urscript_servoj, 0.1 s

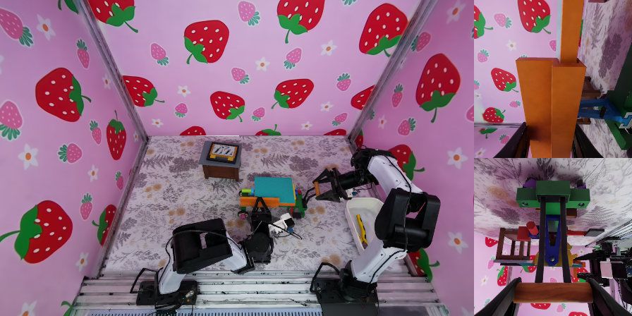R joints -13 100 80 -81 -49 75, 309 -244 168, 7 76 -64, -100 7 -2, 68. L joints -74 115 41 82 -72 98, 260 -20 156, 100 -3 2, 2 0 -100, 41. Camera -122 61 885, 64 0 -77, -1 -100 -1
servoj([-0.2212, 1.7508, 1.3922, -1.4053, -0.8558, 1.3120]) # right
rq_move(70) # right
servoj([-1.2927, 2.0089, 0.7162, 1.4313, -1.2566, 1.7024]) # left
rq_move(142) # left

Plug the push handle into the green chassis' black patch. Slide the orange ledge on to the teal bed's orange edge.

servoj([-0.2212, 1.7524, 1.3931, -1.4071, -0.8568, 1.3120]) # right
rq_move(182) # right
servoj([-1.2958, 2.0130, 0.7282, 1.4351, -1.2619, 1.7091]) # left
rq_move(152) # left
